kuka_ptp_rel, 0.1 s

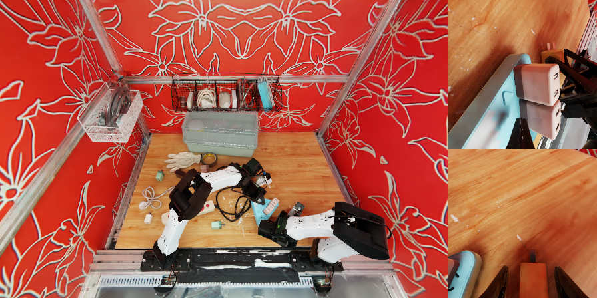R joints 66 85 25 -42 56 109, 179 -239 37, 69 -46 -56, -57 -82 -5, 49. L joints -48 122 88 -38 38 -9, 228 -110 68, -30 -60 -74, -60 -48 64, 0. Camera -128 63 883, 64 1 -77, 0 -100 -1

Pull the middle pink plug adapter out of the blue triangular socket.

R: PTP_REL {A1 -0.79, A2 -4.39, A3 2.40, A4 -3.78, A5 -3.07, A6 -1.69}
R: GRIP(50.5)
